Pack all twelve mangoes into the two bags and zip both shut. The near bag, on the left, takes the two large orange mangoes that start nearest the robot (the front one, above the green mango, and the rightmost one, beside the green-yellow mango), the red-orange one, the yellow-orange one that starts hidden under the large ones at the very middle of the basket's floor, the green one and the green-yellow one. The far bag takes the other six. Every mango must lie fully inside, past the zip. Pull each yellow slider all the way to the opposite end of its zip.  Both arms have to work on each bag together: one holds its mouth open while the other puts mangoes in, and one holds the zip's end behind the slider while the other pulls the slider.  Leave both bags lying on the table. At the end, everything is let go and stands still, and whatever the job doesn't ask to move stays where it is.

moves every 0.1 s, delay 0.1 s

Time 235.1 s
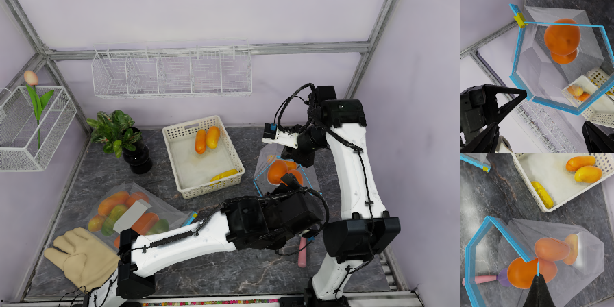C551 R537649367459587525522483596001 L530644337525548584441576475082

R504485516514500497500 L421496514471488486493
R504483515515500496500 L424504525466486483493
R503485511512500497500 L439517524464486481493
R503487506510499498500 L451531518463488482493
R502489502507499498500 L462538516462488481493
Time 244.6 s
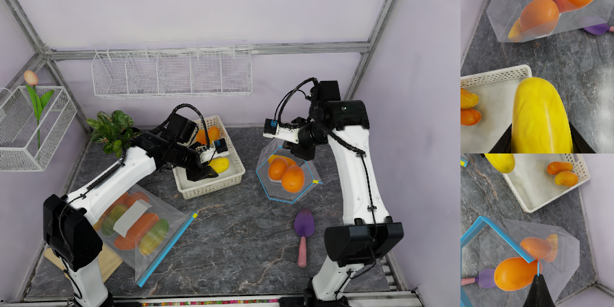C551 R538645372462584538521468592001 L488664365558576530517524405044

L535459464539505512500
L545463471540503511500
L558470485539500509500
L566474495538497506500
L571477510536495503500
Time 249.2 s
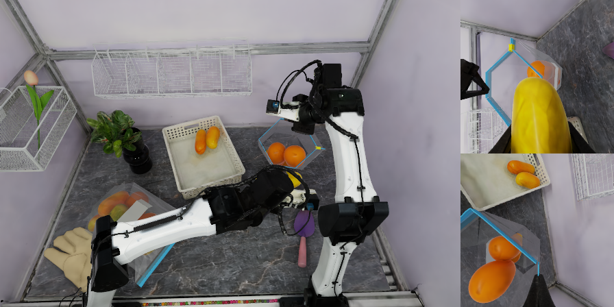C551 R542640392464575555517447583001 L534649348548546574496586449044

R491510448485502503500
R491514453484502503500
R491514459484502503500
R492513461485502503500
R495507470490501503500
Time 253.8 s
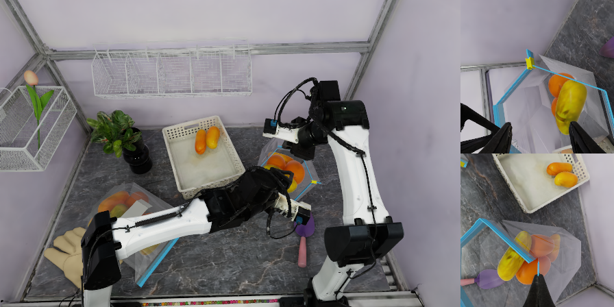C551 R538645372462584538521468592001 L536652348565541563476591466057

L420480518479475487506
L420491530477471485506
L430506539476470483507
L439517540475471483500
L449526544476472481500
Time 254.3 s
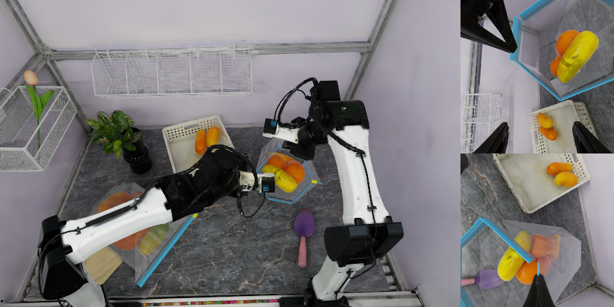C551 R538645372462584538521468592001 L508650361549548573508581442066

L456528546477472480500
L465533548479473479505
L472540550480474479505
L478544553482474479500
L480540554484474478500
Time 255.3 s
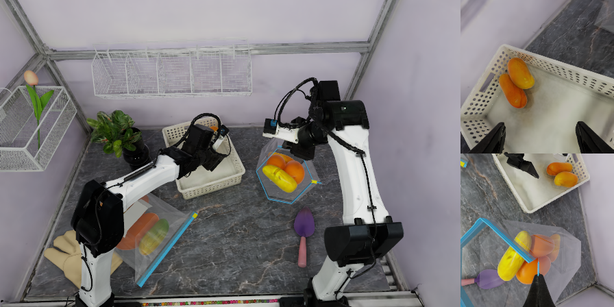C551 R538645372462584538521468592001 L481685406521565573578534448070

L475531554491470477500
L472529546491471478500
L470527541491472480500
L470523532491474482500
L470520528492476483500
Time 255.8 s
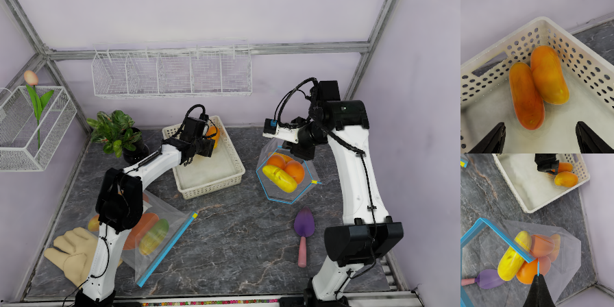C551 R538645372462584538521468592001 L469699427511568572597508477070

L481513514493483488500
L491507503495490493500
L499501497497495497500
L502497496498498498500
L503497496
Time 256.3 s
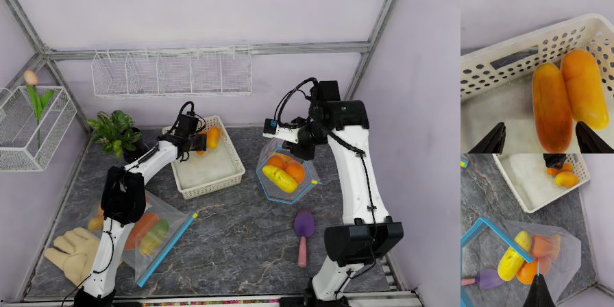C551 R538645372462584538521468592001 L463703432508570571600497491070

L503497496
L502496498
L503495499
L503496499
L502499499
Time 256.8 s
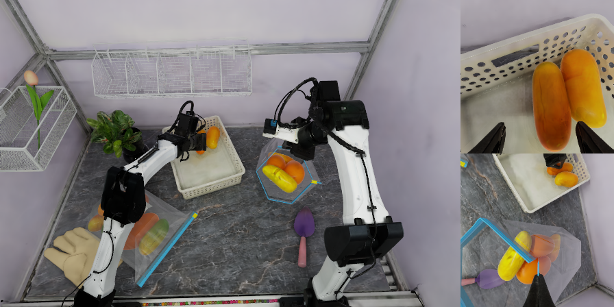C551 R538645372462584538521468592001 L463702431508571570600496492070

L501501499
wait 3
L499499499499501501500
L499498498497502501500
L499498499496503501500
L499498500496504501500
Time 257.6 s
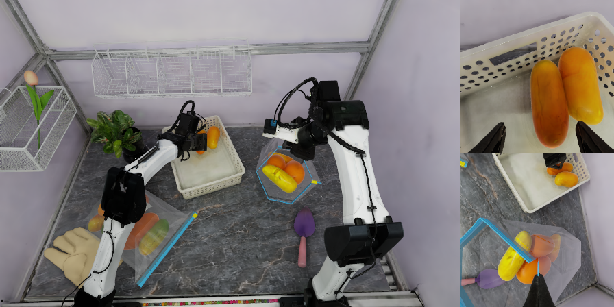C551 R538645372462584538521468592001 L464700431508572569600496492070

L499510503496504501500
L499522505495504502500
L499529509495503502500
L498531512496502502500
L496525510497502502500
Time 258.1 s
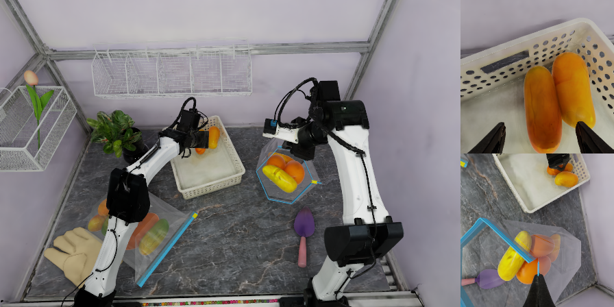C551 R538645372462584538521468592001 L466703434511573567599496489070

L495518508498502502500
L492510505
L490505505
L485506503
L481506503
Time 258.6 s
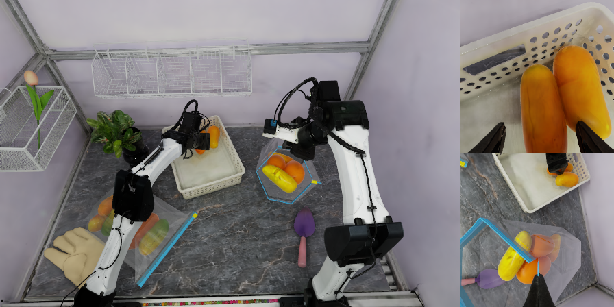C551 R538645372462584538521468592001 L466706435511574566599496488070

L478506503
L477499503
L485491505
L492485506504501499500
L500481505506501498500
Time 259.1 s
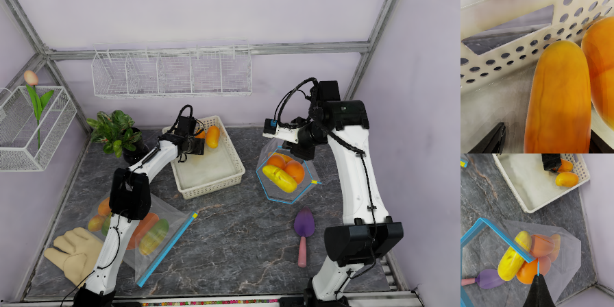C551 R538645372462584538521468592001 L459715434508578562599498489070

L504484504506501498500
L506487502505501498500
L507487502505501499500
L507487503505501499500
L508489503505501499500
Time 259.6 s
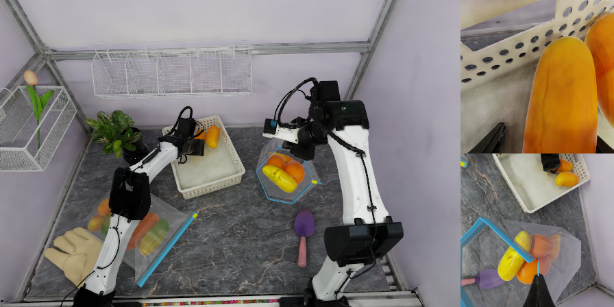C551 R538645372462584538521468592001 L460716434509577563599498489070

L505491504504501499500
L502494506504500499500
L500495506503500499495
L500495505503500500495
L500495505503500500493
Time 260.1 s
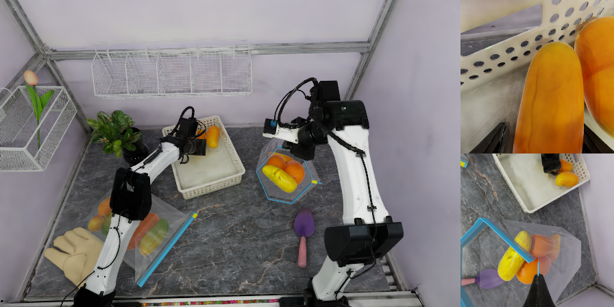C551 R538645372462584538521468592001 L462716434510576564599497488066

L500495505503500500493
L500495505503500500493
L500495505503500500493
L500496505502500500493
L499496504502500500493
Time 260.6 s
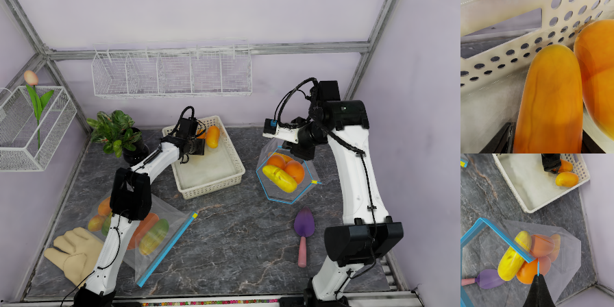C551 R538645372462584538521468592001 L462715435510576565599497488053

L499498502501500500493
L498504500500500500493
L498505499499500501493
L498505498499500501493
L499506498498500501493
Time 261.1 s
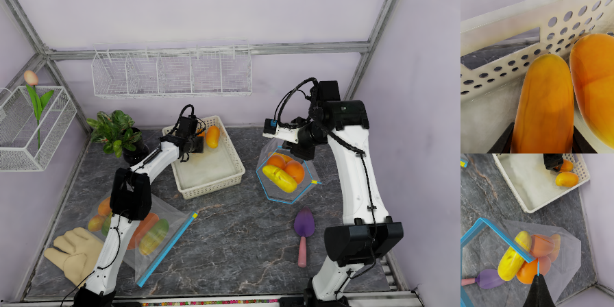C551 R538645372462584538521468592001 L462713436511574567599497488046

L499505498498500501493
L499505498499500501506
L499505498
L499505498
L499504498
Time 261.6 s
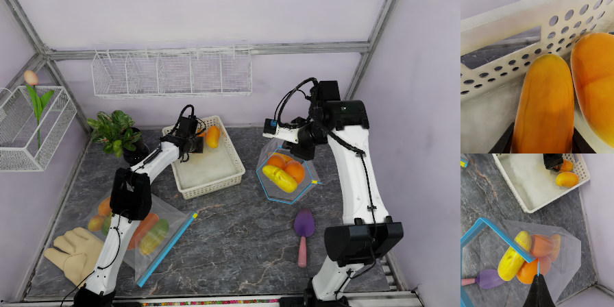C551 R538645372462584538521468592001 L462713436510574566599497488045

L499504498
L499504498
L499503498
L499502498
L499502498
L499501498
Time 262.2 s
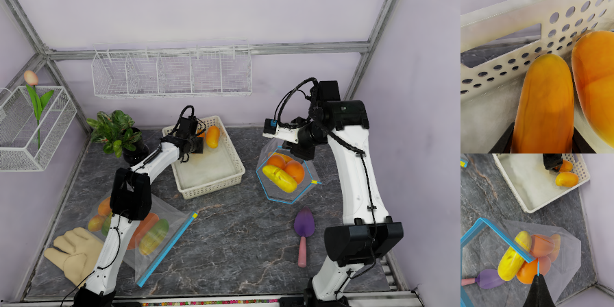C551 R538645372462584538521468592001 L462714436510574567599497488045

L499501498
L499501498
L500501498
L500501498
L499501498
L499502498
L499495498
L499488498
L500480491500500500500
L502472484501500499500
L500452477505500498500
L500432477509500496500
L502413482515500493500
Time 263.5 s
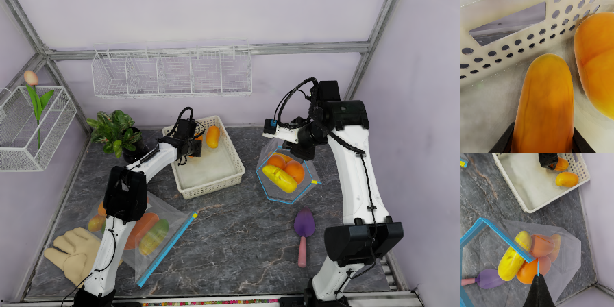C551 R538645372462584538521468592001 L459712426508578562599500488045

L503395490521500491500
L513392489524503493500
L523398484524507497500
L538415470521514505500
L547430458518519512500
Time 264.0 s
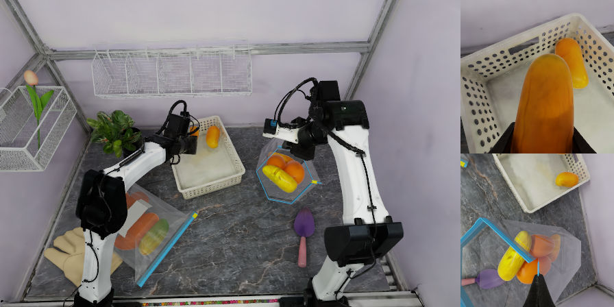C551 R538645372462584538521468592001 L462687415511570571598502482045

L545437448517521517500
L538436445517521518500
L529434443518520518500
L523432442518519518500
L522434440518519518500
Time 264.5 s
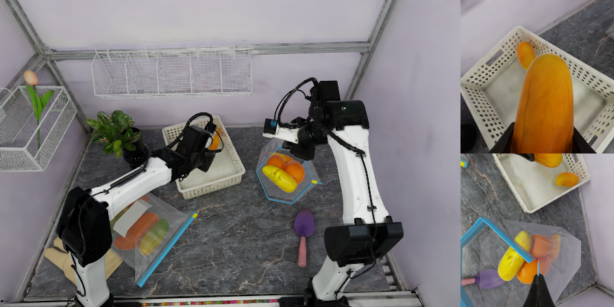C551 R538645372462584538521468592001 L479674389516565574584530455045

L522438438517519518500
L523444438516518518500
L524448438516518519500
L529452440517518519500
L534454442517518519500
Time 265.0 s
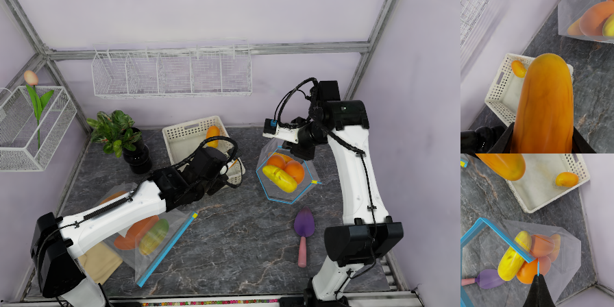C551 R538645372462584538521468592001 L491659362522559577555558440045

L543456450518517518500
L552454458519517517500
L557463474518514514500
L558477484516512514500
L553485493514510512500
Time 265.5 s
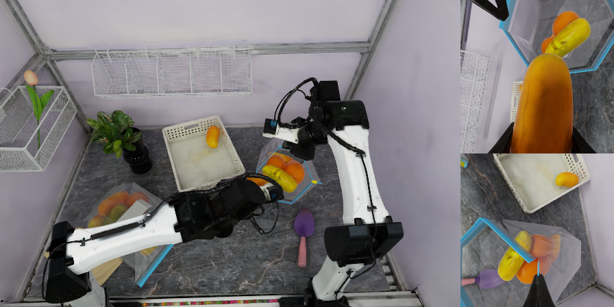C551 R538645372462584538521468592001 L513652343529552581520579442045

L550484497512509509500
L533479500509505502500
L518476501507503497500
L506475501505501495500
L505475502504500493500
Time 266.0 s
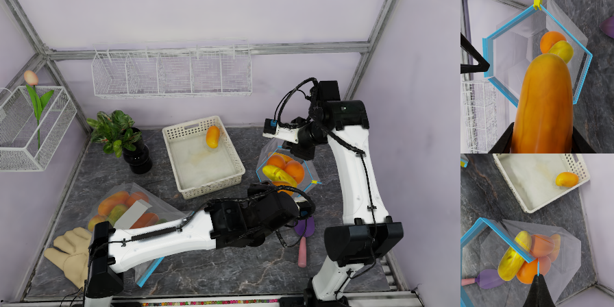C551 R538645372462584538521468592001 L525654342528550582503585448045

L505475501503499492500
L506475501503499491500
L505478501502499491500
L505485500501500493500
L503491499501500495500
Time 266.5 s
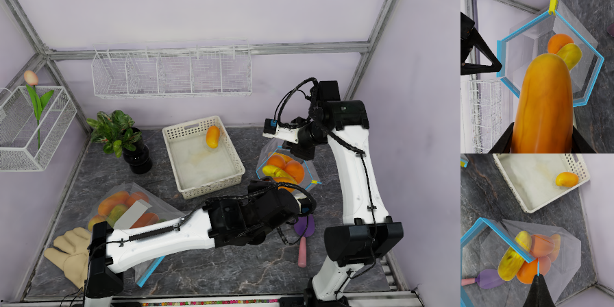C551 R538645372462584538521468592001 L525650343529547583507586450045

L502493499500500496500
L501494499
L500496500
L500497500
L499498500
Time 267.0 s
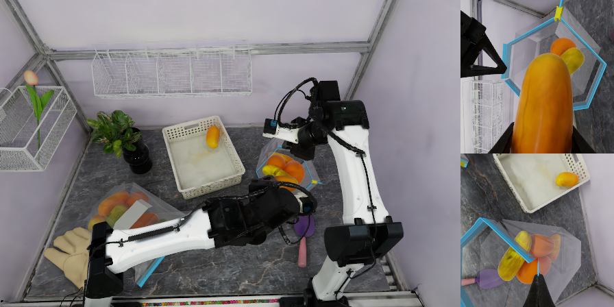C551 R538645372462584538521468592001 L526649343531545584509586450045

hold
hold
hold
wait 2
L503506507502507503500
L506513514504514507500
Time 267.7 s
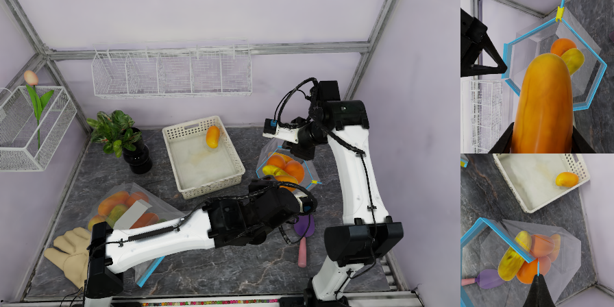C551 R538645372462584538521468592001 L527648342532545583509586450045

L511519521504517509500
L515521529504515509500
L521518531503511506500
L526523530502509505500
L531531531501507506500
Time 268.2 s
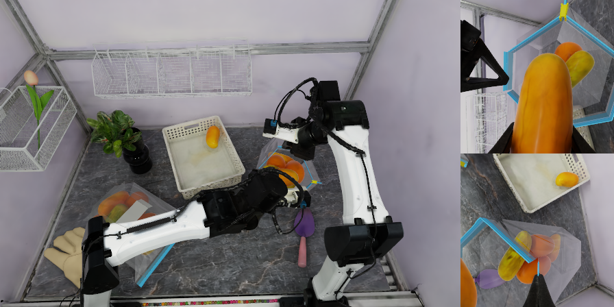C551 R538645372462584538521468592001 L529649352541543581500588453045

L531534533500505506500
L529533534499504505500
L526530534499503505500
L524529533499503505500
L523531533499502505500
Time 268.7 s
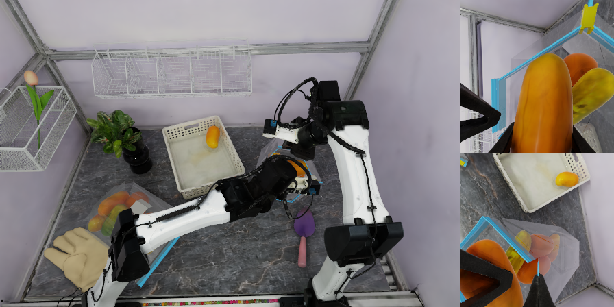C551 R538645372462584538521468592001 L539654364542542580499589454045

L519532528498502506500
L515534522498502507500
L508533513497503508514
L504529508497503508513
L502526506498502507508
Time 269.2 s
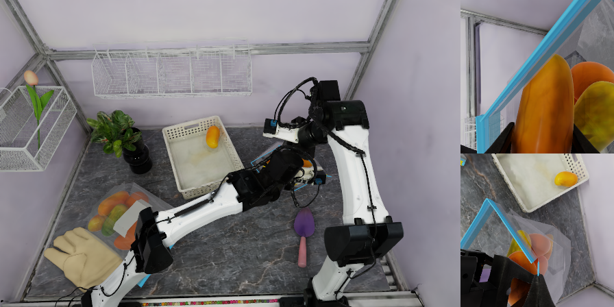C551 R538645373462584539521467592001 L544657371543542580498589454057

R499501498 L502522507499501506500
R499500498 L502523507499501505500
R499500498 L502522507499501505500
L497517498499501505500
L492509488499501504500
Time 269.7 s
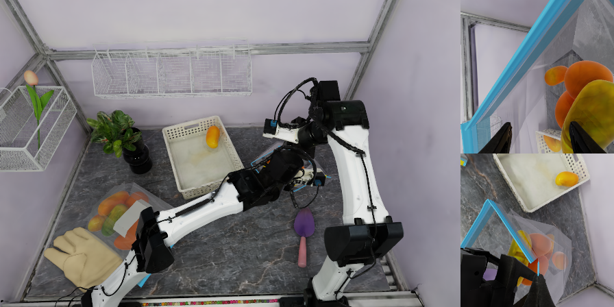C551 R538645372462585538521468593001 L544660372542544579496589454057

L485499473
R500499502 L477480461
R501498502 L471460453502500496500
R503499503 L468452449503498494500
R506499504503500497500 L463458450503497495500
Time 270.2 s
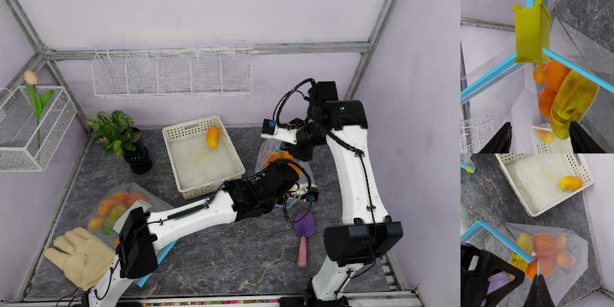C551 R535645370458584535521472594001 L538660359544546577491587452057

R507500506504501496500 L458472452501496499500
R507500505503501497500 L453482461499493498500
R503500501 L451482470497491495500
L440488498493485487506
R499501497 L431493522490481481506
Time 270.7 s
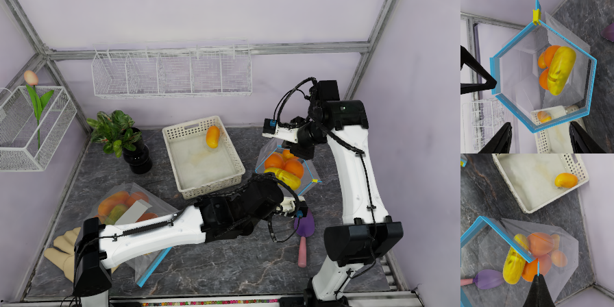C551 R538645373462584539520467592001 L523652345542546578497587451060

R498501497 L428502541487477475507
R498501497 L432506552487475471500
R498500497 L443510551487477468507
R498499497 L452514549488479466505
R498498498 L460517550490480465507
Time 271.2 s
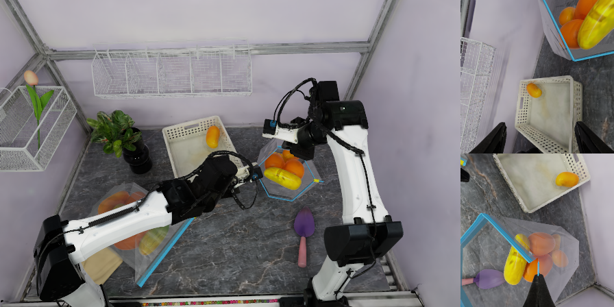C551 R538646373462584538520468592001 L495658368527549583538574445071

R498498498 L464519552491479465505
R499498498 L472523555492480465500
R499498498 L478532558492480466500
R498498498 L484544560492481467500
R499498498 L488544561493481468500
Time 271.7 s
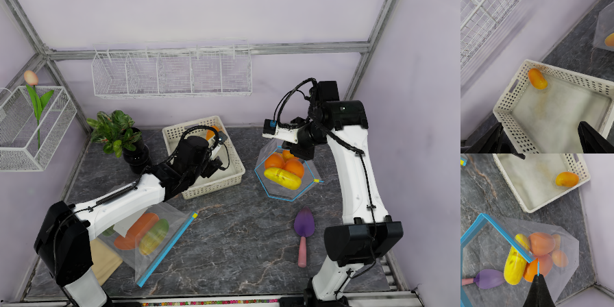C551 R538646373462584538520468592001 L478670393518549585577547456075

R499499498 L494538562496481467500
R499499499 L498529564499481467500
L502527563500482468500
L503530562500482470500
L505531556500484473500
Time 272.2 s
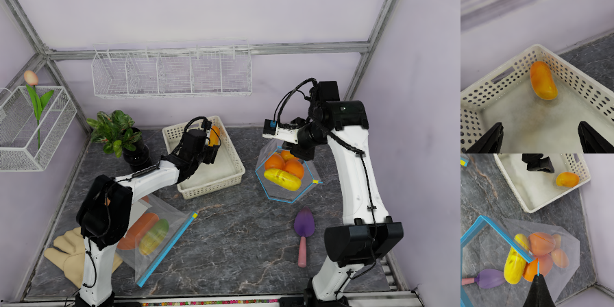C551 R538645372462584538520468593001 L475689419512549587596516477075

L505532549500485476500
L505529542499487479500
L505527538499488481500
L503517523499492487500
L501512508498495492500
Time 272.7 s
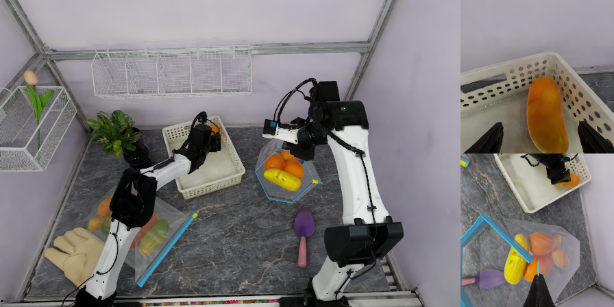C551 R538645372461584537520468593001 L476701438510544589599492493075

L500508498497498496500
L501504497498499498500
L501504497
L501504497
L501504497
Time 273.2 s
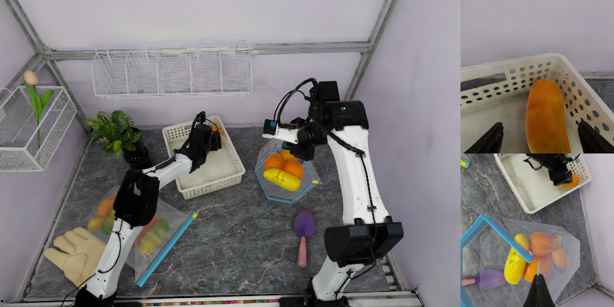C551 R538645372461584537520468593001 L476702439509545589599488495075

L501504497
L501503498
L501502498
L501502498
hold
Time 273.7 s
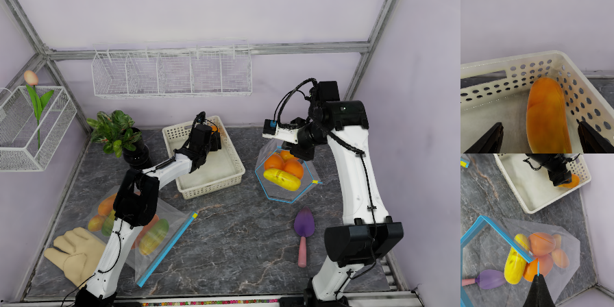C551 R538645372461584537520468593001 L476702438509546588599488496075

hold
L499501501
L499501502
L499502504501500501500
L500503506
L500506512
L501510517
L500513520
L498517520
L496515517
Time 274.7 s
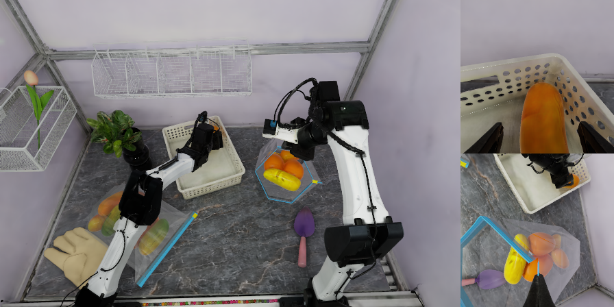C551 R538645372461584538520468593001 L478705443510544589599487496075

L495512514
L494507508
L493503505
L488502504
L484501504
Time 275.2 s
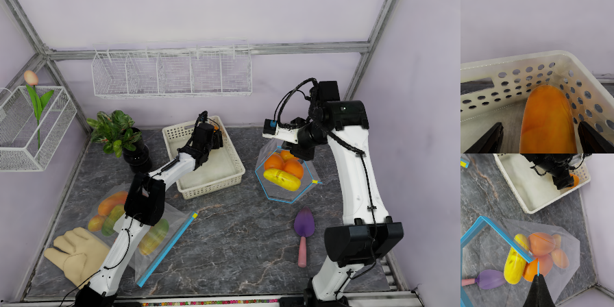C551 R538645372461584538520468593001 L477708446509545589599487496075

L480501504
L478495504
L485485506504500501500
L492476507506500500500
L498481504505500500500
